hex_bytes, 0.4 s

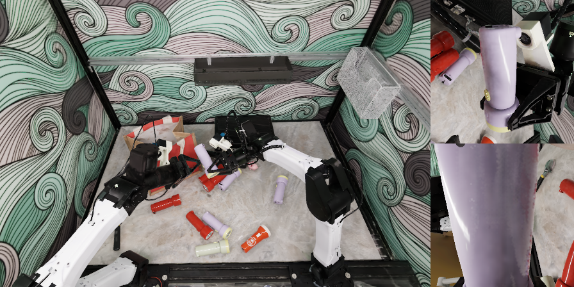R -30 655 442, -90 20 -39, 4 93 37, 45. L -92 604 422, 67 48 56, 59 -81 -2, 65. Camera 879, -2 75 66, 100 3 0

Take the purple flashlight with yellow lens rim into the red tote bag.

800800800800800800CF58987F28F78047F47D04A0
